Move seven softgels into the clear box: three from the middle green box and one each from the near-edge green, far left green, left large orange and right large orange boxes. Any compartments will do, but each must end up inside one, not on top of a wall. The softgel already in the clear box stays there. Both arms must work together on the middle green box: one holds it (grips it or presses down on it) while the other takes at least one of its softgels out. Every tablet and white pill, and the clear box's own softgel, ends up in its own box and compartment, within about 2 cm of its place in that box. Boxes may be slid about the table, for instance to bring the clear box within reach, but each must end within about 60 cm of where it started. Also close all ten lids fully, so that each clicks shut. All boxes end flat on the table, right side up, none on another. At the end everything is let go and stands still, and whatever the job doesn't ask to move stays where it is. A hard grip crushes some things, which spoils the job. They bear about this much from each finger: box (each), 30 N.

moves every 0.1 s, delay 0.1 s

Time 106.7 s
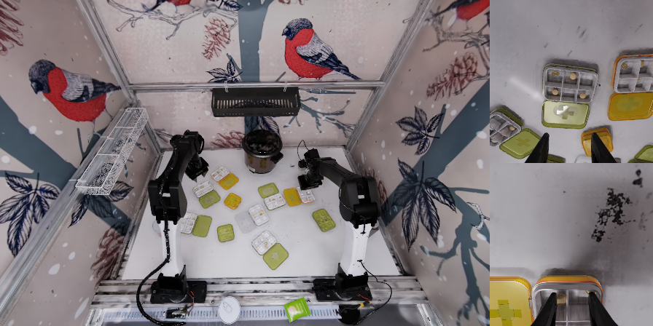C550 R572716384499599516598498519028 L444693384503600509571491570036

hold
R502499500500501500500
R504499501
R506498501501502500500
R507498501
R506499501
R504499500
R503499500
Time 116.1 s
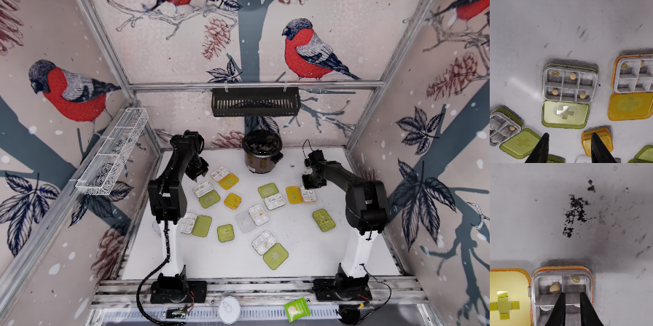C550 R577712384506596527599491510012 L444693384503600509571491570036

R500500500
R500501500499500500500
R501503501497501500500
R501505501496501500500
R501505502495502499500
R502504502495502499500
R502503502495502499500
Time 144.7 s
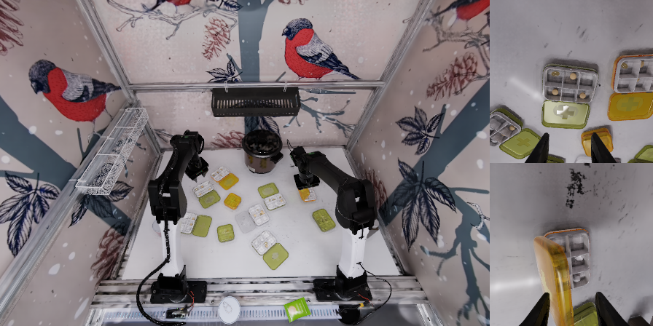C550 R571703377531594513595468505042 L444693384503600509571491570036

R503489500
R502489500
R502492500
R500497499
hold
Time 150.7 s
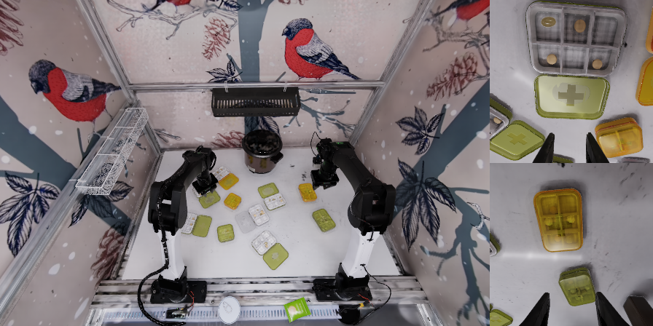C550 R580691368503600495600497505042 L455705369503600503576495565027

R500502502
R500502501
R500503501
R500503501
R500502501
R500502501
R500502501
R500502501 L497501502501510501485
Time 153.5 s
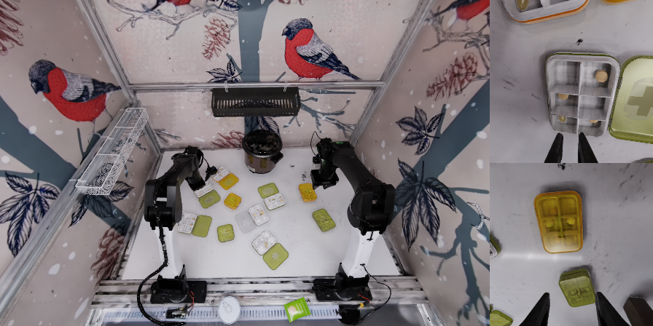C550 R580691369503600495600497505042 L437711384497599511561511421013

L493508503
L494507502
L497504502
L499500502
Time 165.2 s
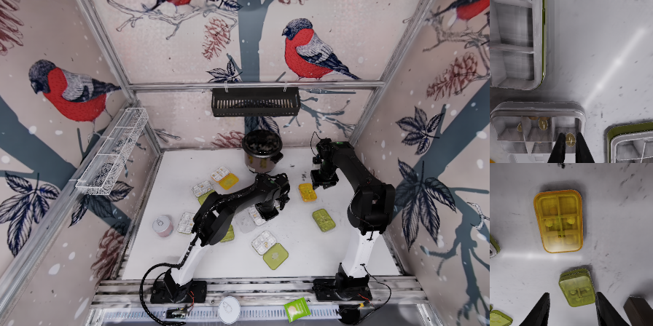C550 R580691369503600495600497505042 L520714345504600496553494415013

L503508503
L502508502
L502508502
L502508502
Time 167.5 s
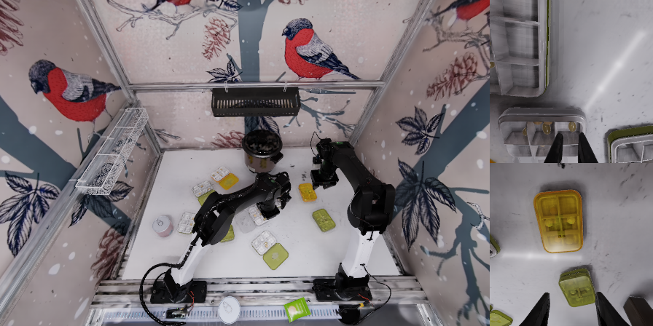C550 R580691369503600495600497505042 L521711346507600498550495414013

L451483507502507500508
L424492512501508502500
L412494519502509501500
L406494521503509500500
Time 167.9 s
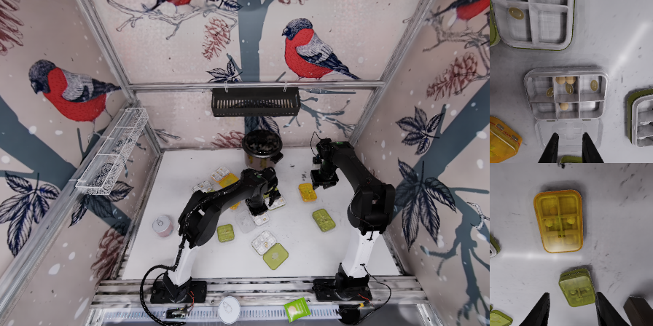C550 R580691369503600495600497505042 L501708349505600497546495412020

L406493522505510500500
L409494521505510499500
L411496519505510500500
L422498516503508500500
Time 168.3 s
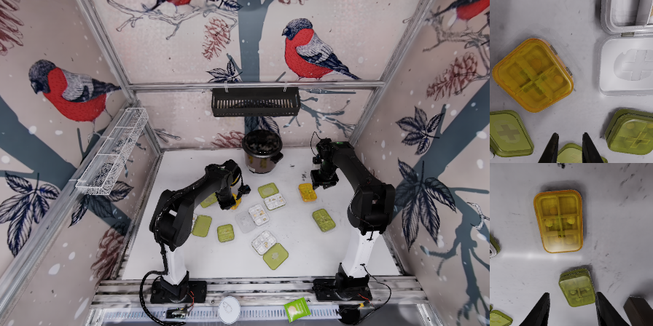C550 R580691369503600495600497505042 L469707357505600500545497411020

L434498512503506500500
L456505507502504500500
L470511502502503500500
L486514499501502499500
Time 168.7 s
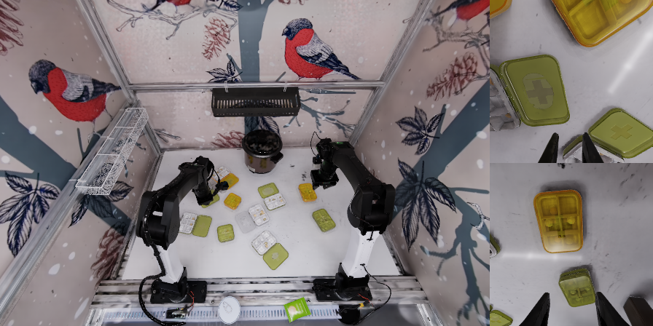C550 R580691369503600495600497505042 L450708361504600501544499410020

L494515499501501499500
L498510499
L498508498
L498506497
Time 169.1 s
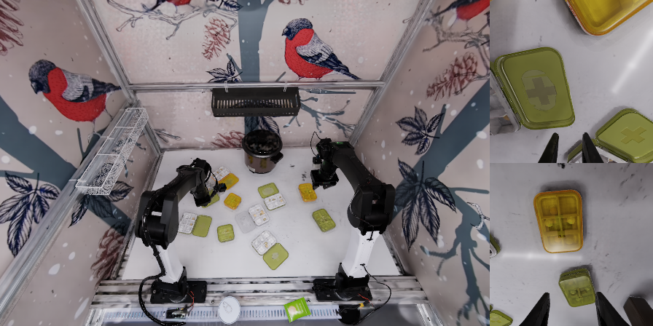C550 R580691369503600495600497505042 L449710362504600503543501409020

L498506495
L498505494
L498505494
L498504495
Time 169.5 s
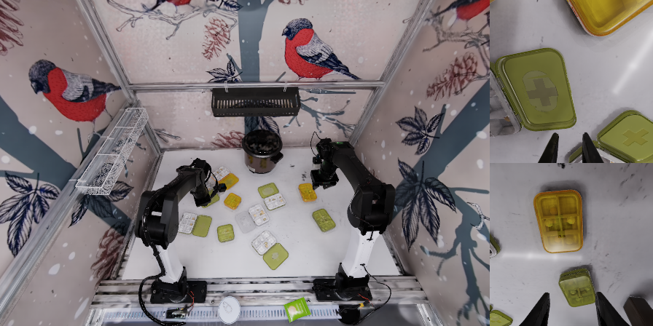C550 R580691369503600495600497505042 L449711361504600502543500410020

L500502498
hold
hold
hold
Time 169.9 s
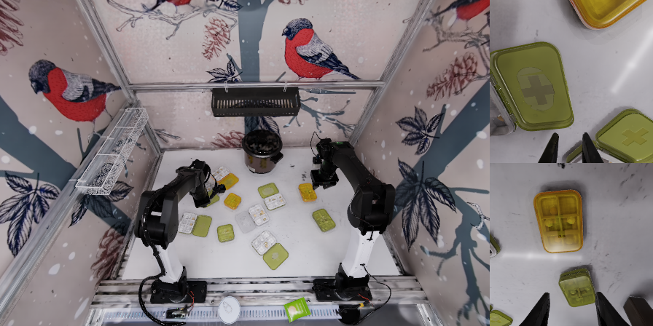C550 R580691369503600495600497505042 L448712361504600502543500410020

hold
hold
hold
hold
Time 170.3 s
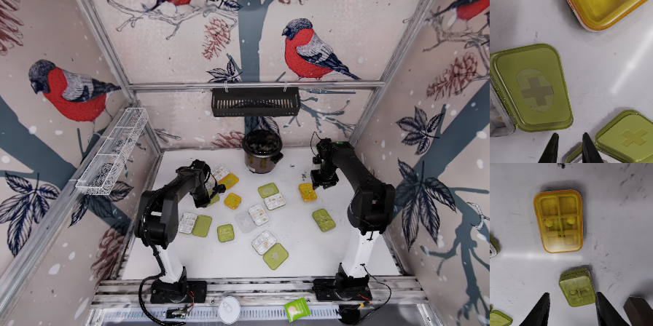C550 R580691369503600495600497505042 L449712360505600502543499410020

L500502499
L500504500499501500500
L500509500498501501500
L499514501497502501500
L499517501496501501500
L499518501495501501500
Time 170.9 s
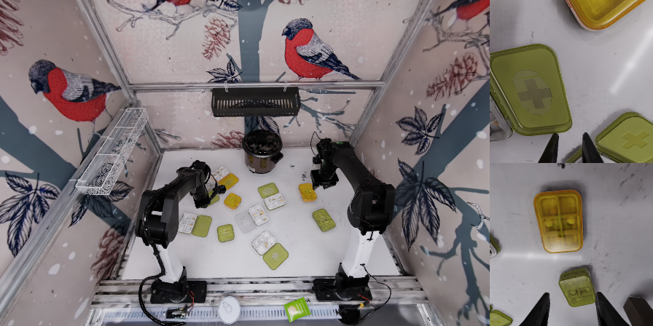C550 R580691369503600495600497505042 L449715360505600500542498409020

L499516501495500501500
L499513502496500501500
L500509504
L500506505
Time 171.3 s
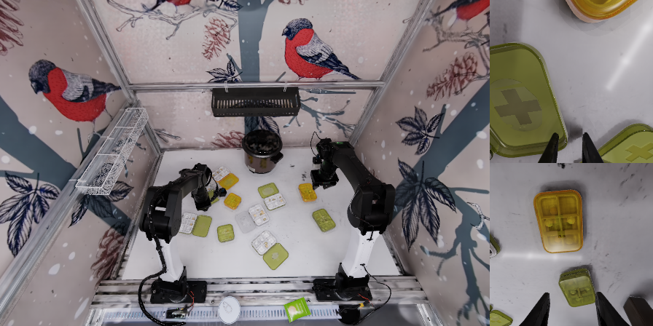C550 R580691369503600495600497505042 L448719359504600494542493409020

L500503506
L500503506
L500503506
L500503506
L500503505
L500503505
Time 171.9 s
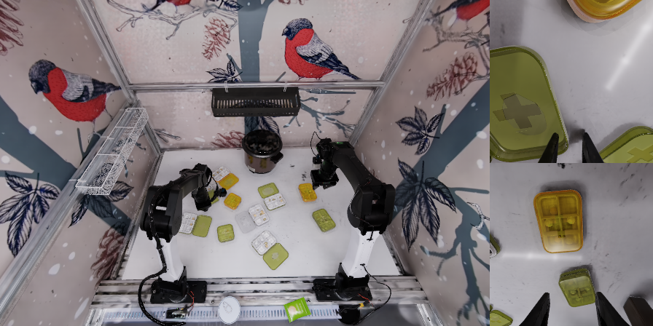C550 R580691369503600495600497505042 L449719360504600495542493409020

L500503503
L499502502
L499502501
L499502500
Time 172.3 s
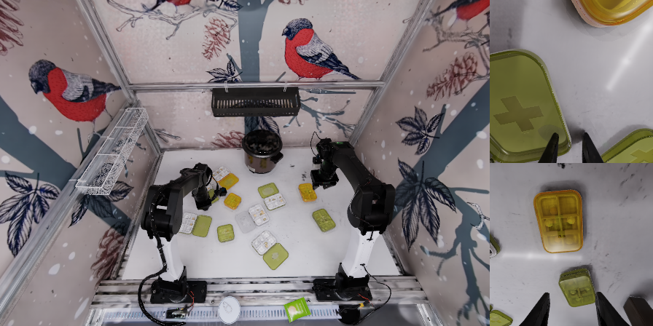C550 R580691369503600495600497505042 L449720361504600495542494409020

L499502500
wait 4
L499502499
L499502499
L499502499
L499501499499500500486
L499501499499500500485
L500501497498500500493
L501502495
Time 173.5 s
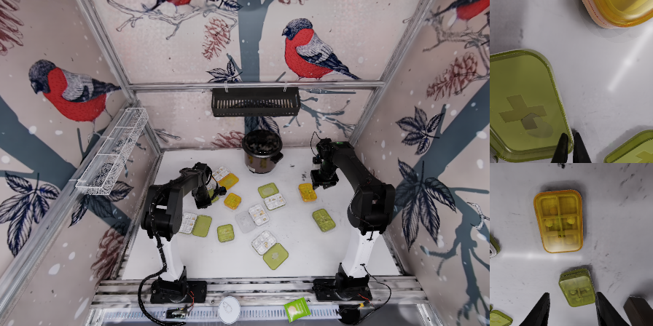C550 R580691369503600495600497505042 L448720362504600496542495409004

L501502495
L501501496
L501495497500500500500
L502489498502500500500
L502484499504501499500
L503478501505501499500
L503478500504501499500
L503478499503501498500
L503476497499500497500
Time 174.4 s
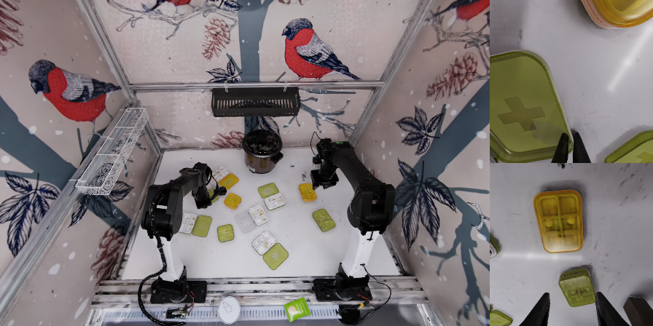C550 R580691369503600495600497505042 L448720362504600496542495409004

L503475496496499496500
L503475495495493497500
L504480494494488497500
L506486490494479498500
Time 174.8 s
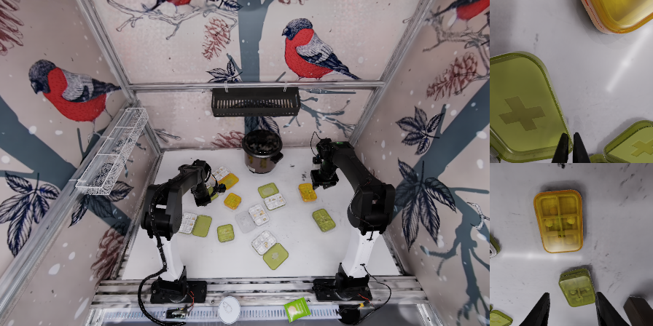C550 R580691369503600495600497505042 L448716363506600494545492411004

L507488491496472498500
L510487493498463499500
L513486496499457499500
L514486496500453499500
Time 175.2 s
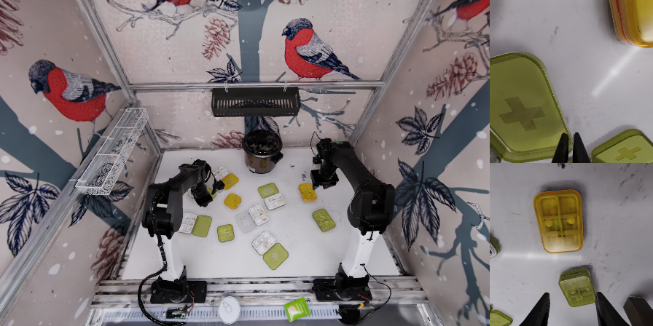C550 R580691369503600495600497505042 L449717362507599493569490429004

L516487497500452499500
L517487498501453498500
L517487499501455498500
L516487499501461498500
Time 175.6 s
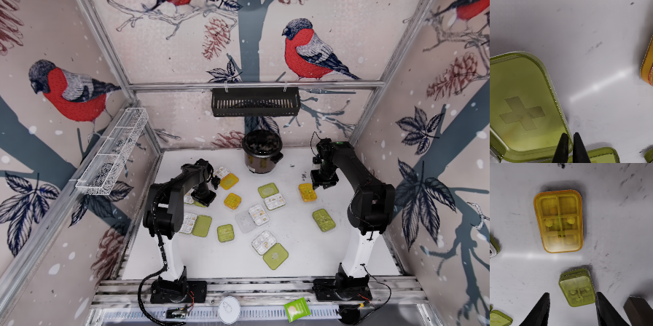C550 R580691369503600495600497505042 L452717361510599496593490465004

L515487498501467498500
L515486497501477495500
L514485497502485493500
L514481496502493486500
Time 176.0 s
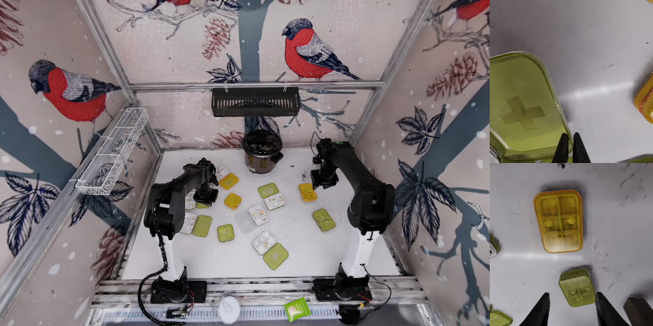C550 R580691369503600495600497505042 L455717361513599498599487489004

L513476495503499481500
L513468496504501474500
L510462497506502469500
L509461497507502466500
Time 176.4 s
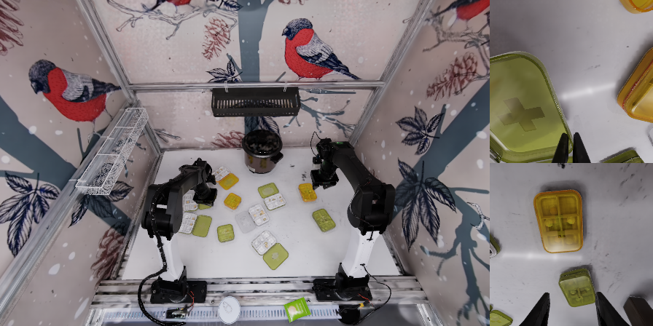C550 R580691369503600495600497505042 L457715361532595499595468492004

L508461496508503466500
L507461496508504466500
L506461497509504466500
L504462496509504466500
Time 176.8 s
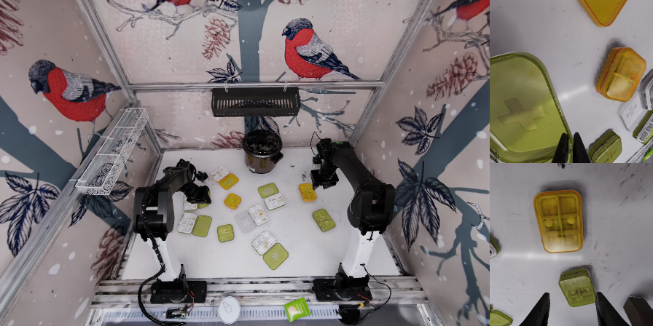C550 R580691369503600495600497505042 L454710362559581505581442491004

L503464494509504466500
L502470492507504467500
L500475492505503468500
L500478492502502473500
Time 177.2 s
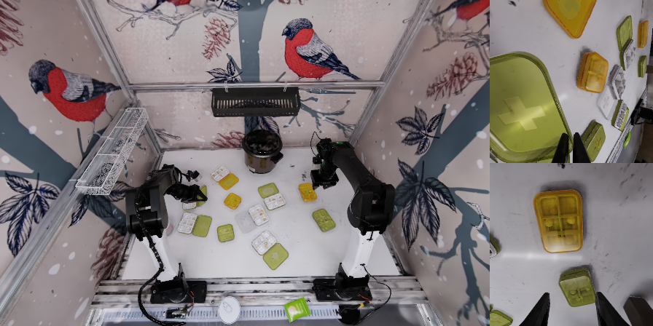C550 R580691369503600495600497505042 L450707362579561508561422487004

L500477494501501477500
L502483494500501485500
L503489493499501490500
L504493493498501494500
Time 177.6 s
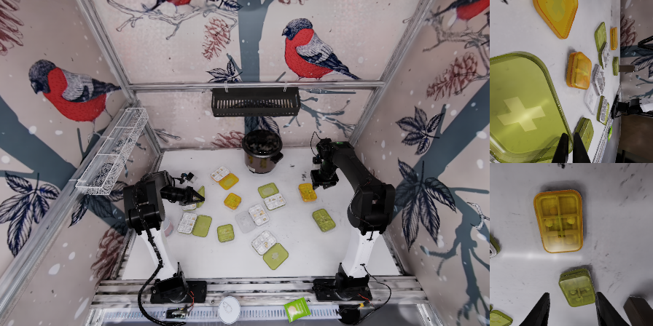C550 R580691369503600495600497505042 L449706362588546509547413487004

L504495493497500497500
L503495494497500498500
L503495494497500499500
L503495494497500499500
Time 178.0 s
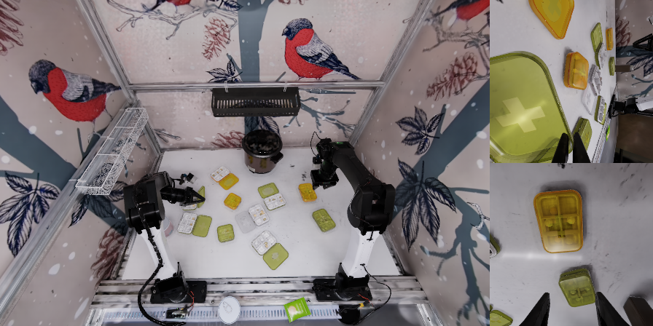C550 R580691369503600495600497505042 L449706362589544509545412487004

L503495494497500499500
L503495494497500499500
L503495494497500499500
L503495494497500499500
L503495494497500499500
L502495494497500499500
L502495495
L501495498
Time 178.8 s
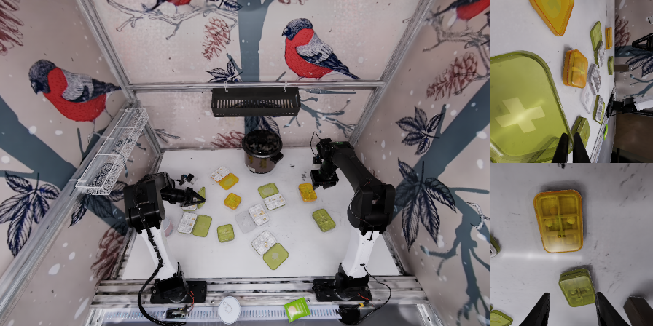C550 R580691369503600495600497505042 L449706360590544508544411489004

L501495499
L501495500
L500496500
L500496501
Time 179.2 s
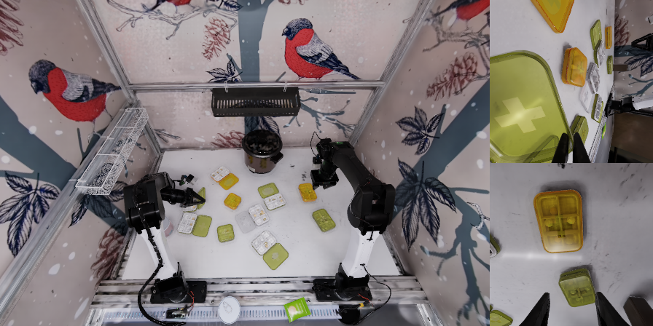C550 R580691369503600495600497505042 L449706360590544507544411490004

L500496501
L500497502
L500497502
L500499502
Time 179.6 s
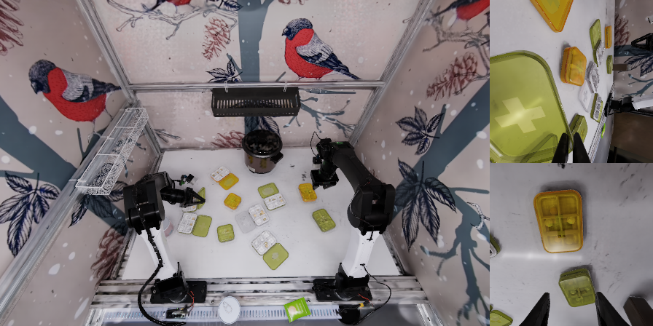C550 R580691369503600495600497505042 L449705360590544507545411490004

L499500502
hold
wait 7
L500500501501500500510
L500500501501500500510
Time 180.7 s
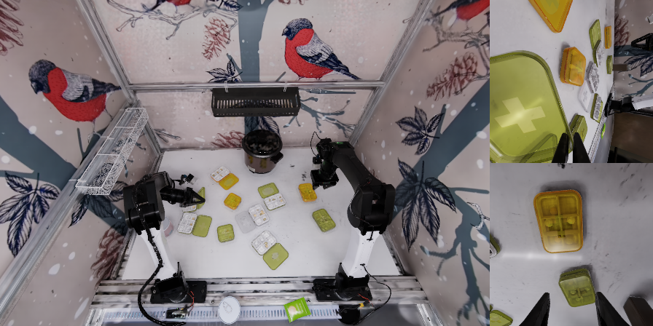C550 R580691369503600495600497505042 L449705360589544508545411490007

L500500501501500500507
hold
hold
hold
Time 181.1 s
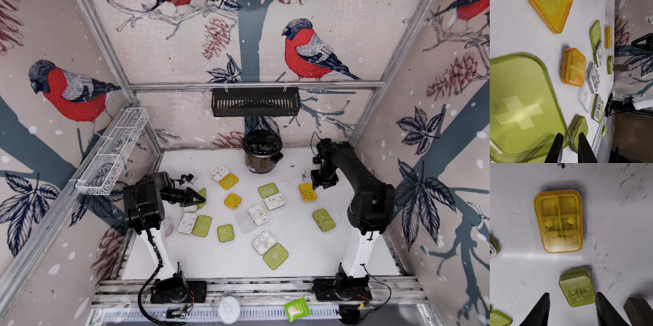C550 R580691369503600495600497505042 L449705360589544508545411489013

L497496500500499500530
L494493500501498500530
L487488499501496501516
L480483498501493502500
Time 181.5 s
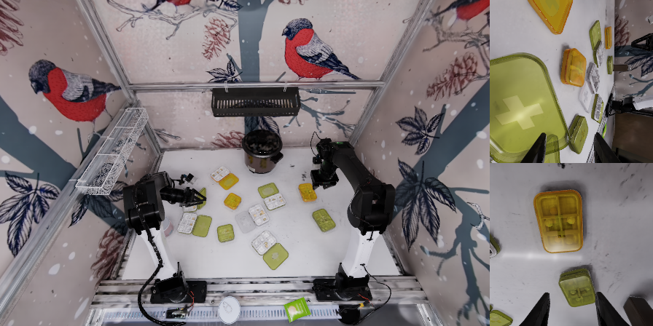C550 R580691369503600495600497505042 L448704360589544509545412489042

L481486497497493506500
L486493495493493510500
L492502495488494520500
L493509498487493528500
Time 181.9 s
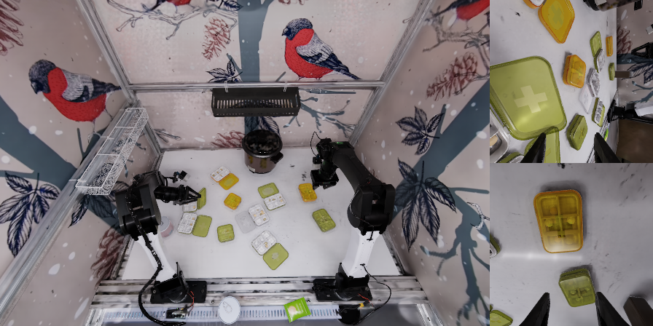C550 R580691369503600495600497505042 L443700360584551516553415493042

L494510503488493536500
L493509507490492542500
L491508510492491544500
L488504514494490546500
